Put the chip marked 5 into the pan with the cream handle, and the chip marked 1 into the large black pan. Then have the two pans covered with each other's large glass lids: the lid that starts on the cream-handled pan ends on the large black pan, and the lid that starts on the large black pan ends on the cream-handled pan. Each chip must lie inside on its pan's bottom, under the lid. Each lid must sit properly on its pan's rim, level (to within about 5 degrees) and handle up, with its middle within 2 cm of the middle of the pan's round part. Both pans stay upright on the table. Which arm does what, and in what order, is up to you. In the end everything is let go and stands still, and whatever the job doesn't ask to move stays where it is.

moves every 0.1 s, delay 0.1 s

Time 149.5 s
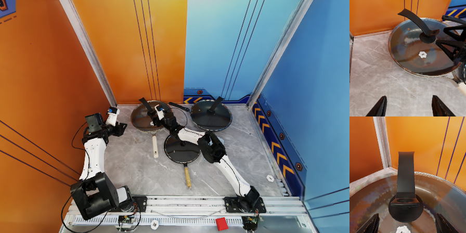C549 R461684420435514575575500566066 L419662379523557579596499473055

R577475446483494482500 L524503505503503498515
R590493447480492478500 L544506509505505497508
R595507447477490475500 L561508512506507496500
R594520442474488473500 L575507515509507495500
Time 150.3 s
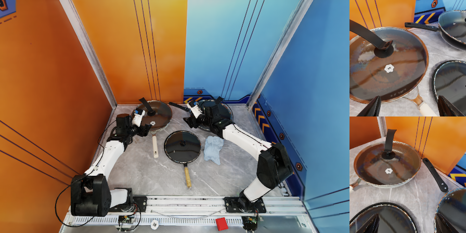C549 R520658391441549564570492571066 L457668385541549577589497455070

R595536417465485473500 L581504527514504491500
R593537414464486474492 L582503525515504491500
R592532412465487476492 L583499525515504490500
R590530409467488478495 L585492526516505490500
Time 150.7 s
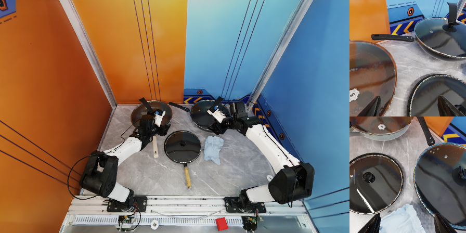C549 R554662377455574550566490575061 L485676391551542575583496445070

R588528407468489480500 L586484528518506488500
R585528408469490482500 L587482527519506488500
R583528409469490482500 L587487525517507488500
R582528411469490483500 L586494526515506489500
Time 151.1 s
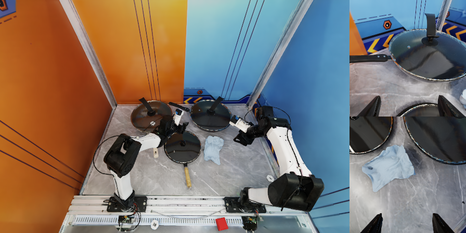C549 R583667361472589537565489575058 L510678399560532574578497438070

R579527411469490484500 L584499528513506490500
R576532414469490486500 L569505532510504492500
R572539416468490488500 L557510533507502494500
R553552430470490492500 L539512529504500496500
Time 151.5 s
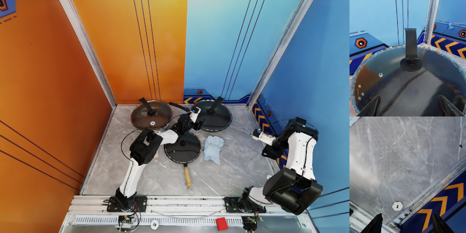C549 R620674340499598520565485575058 L541681410569517571572499430070

R538561445473490494500 L531514524
R518558462479491497500 L520515516
R510551473483493499500 L515515510
R504537479487495501500 L508515503
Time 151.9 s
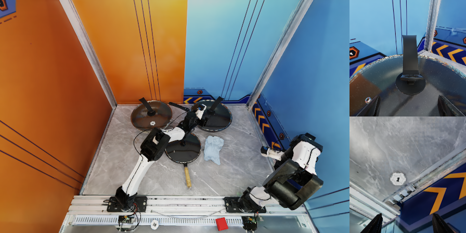C549 R636692326512599501561491579058 L550683419569511571572500430070

R498528482489497503500 L506513499
R491519484490498506500 L504512498
R485513484490498509500 L504510498
R482511483490498511500 L504510498
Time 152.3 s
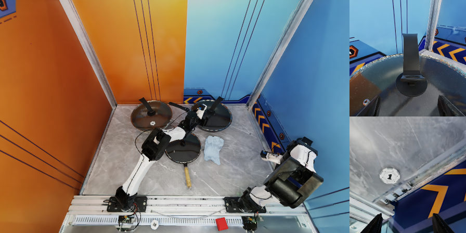C549 R641698326520598500558488580058 L551684421569512571572500430070

R479511482489498512500 L504510497
R478511481489499512500 L504509497
R477511481489499513500 L503506497
R477509481490499512500 L503501498
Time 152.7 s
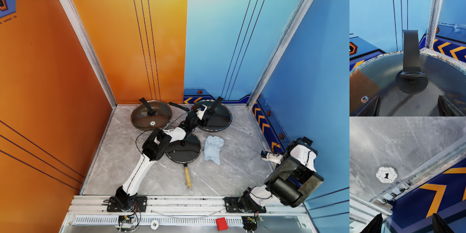C549 R642699326521598499558488581058 L551686420569514572572500431070

R478506482491499511500 L501499499
R481503485493499509500
R484502488494500507500
R488502491496500506500
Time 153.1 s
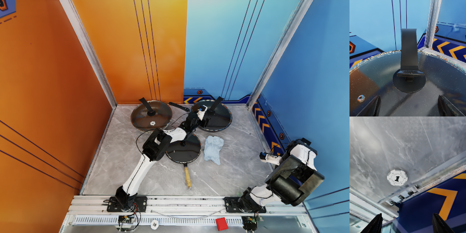C549 R639700323515599494558496582058 L552687420569514571572499431070

R491501493497500504500
R495501496
R498501498
hold
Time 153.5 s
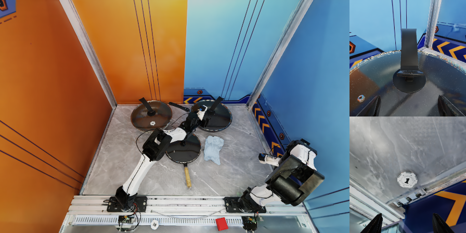C549 R637700321511599491558501582058 L552687420569514571572499431070

hold
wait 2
R501509501 L505500506
R501518500 L511500512500501500500
R501532500 L518501518
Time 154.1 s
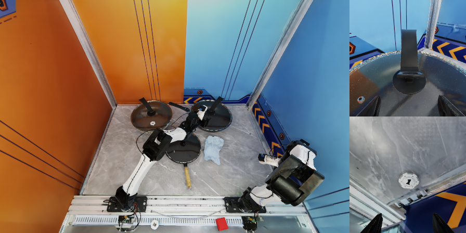C549 R636702321510599490558502582058 L553686421569512571572499431070

R504539502 L520506520499502502500
R507535505503500497500 L518511517498502504500
R510528508504500496500 L515515513497502505500
R513518510505500494500 L509516506496502505500
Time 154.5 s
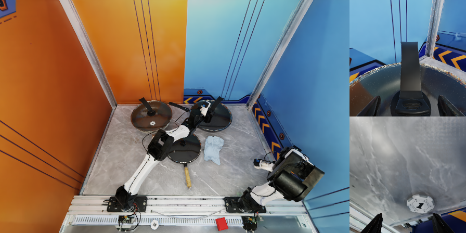C549 R633714318507599487558507581058 L559683428569508572572500431070

R512514509504500495500 L505515502496502505500
R509511508503500496500 L502512499497502504500
R508510506503500497500 L502508499498502503500
R506508504502500498500 L502507498498502503500
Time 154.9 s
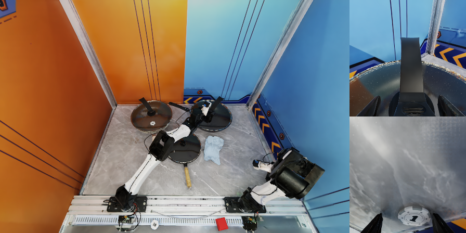C549 R635718320509599489558503582058 L560686429569510572572500431070

R505507504 L502506498498502503500
R504506503 L502506498499502502500
R504506503 L501504499
R504507503 L501502499
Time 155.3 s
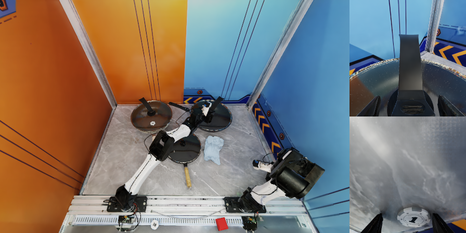C549 R635719320509599489557503582058 L560687429569513571572499430070

R504506503
R504506503
R504507503
R504507503
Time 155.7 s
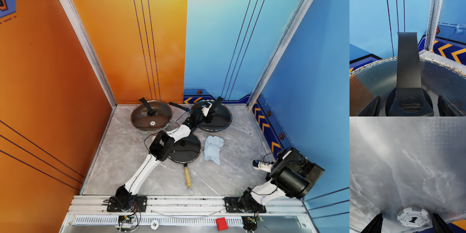C549 R635719320509599490557503582058 L561688429570513570571500429070

R504506503
R504506503
R504506503
R503506503
R503506502
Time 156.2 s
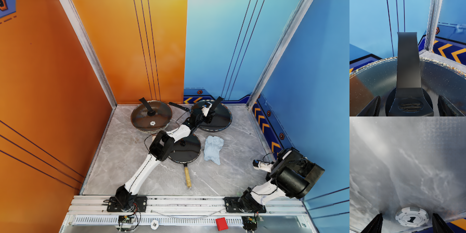C549 R636719320510599490558503582058 L561688429570513570571500429070

R503506502
R503506502 L500497501
R503506502 L500496501
R502506502501500499475 L500496500500499500460
R502506502501500499475 L500499500500500501460
R500506499500500500487 L499500500499499501460
R498506499500500501495 L498501501499499501464
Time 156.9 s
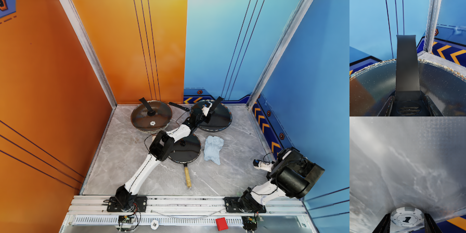C549 R637719321512599491557500582038 L561686428571512570570500429037

R498506499500500501495 L499500500499499501464
R498505499500500501495 L498501501499499501464
R498505499500500501505
R499506499 L498501501
R497497500 L499490500500499500490
R495488501500501502500 L499480500501499499490
R491469504501503503500 L499460501502499498490
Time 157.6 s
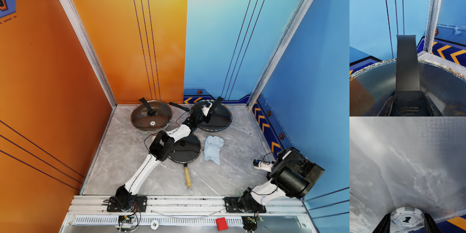C549 R637719321512599491557500582038 L561686428571513570570500429037

R488449507502504503500 L498440501504499497490
R486425519505508502500 L498420501506499495490
R481412527507510503500 L498400501509499491490
R471425542508520506500 L499389500511500488490
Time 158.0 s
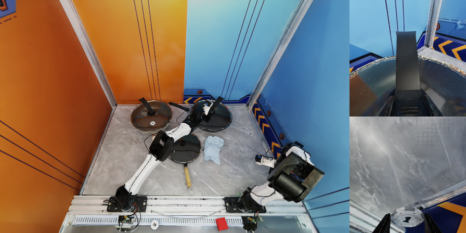C549 R636709323510599491559501580038 L561687429570519569570501429037

R462442552508529509500 L499381500515500485490
R458466561509536511500 L500386500518500482490
R461482566509541511500 L501389500521500479490
R466489570510545510500 L501392499522500478490
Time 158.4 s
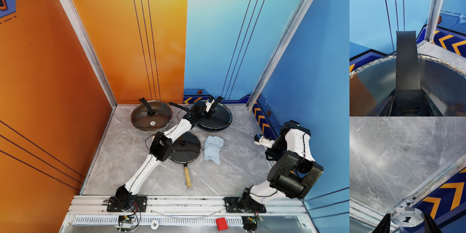C549 R627688343506600500575496566038 L561683428567531567570501429037

R470487575512547508500 L502392500523500478490
R472484579514547506500 L503388501524500477490
R473483581515547506500 L503387501525500476490
R477484574515542505500 L503389501525500476490
